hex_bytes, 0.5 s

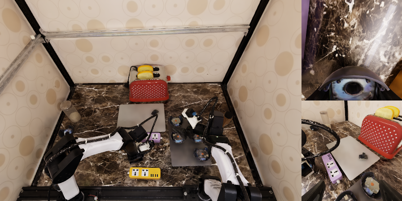R 122 714 409, -77 31 56, 59 0 81, 86. L -109 884 301, 13 99 2, 30 -1 -95, 72. Camera 903, -3 79 61, 100 3 0

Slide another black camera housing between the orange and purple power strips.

7FE8057FC7FE80680A10690485182B7FD80E820489
